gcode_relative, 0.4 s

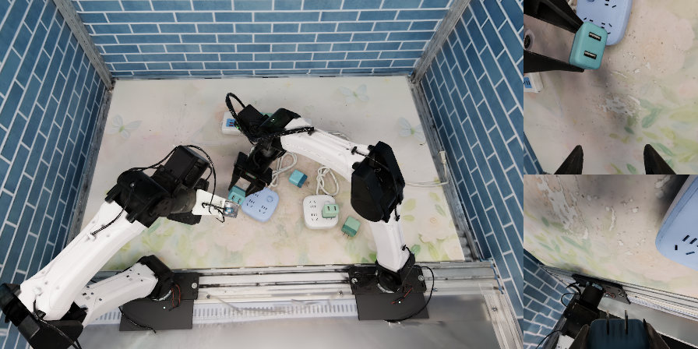R 226 90 127, -38 52 -77, -34 -85 -41, 40. L 171 181 197, 36 -19 -91, -88 24 -40, 47. Camera -131 50 901, 46 -3 -89, -3 -100 1

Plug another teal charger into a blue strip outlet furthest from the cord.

T1 G91 G1 X3.2 Y18.8 Z2.2 A0.6 B1.8 C-1.1 S0.0
T2 G91 G1 X-5.1 Y-5.6 Z-0.6 A2.1 B-4.8 C-8.5 S46.7
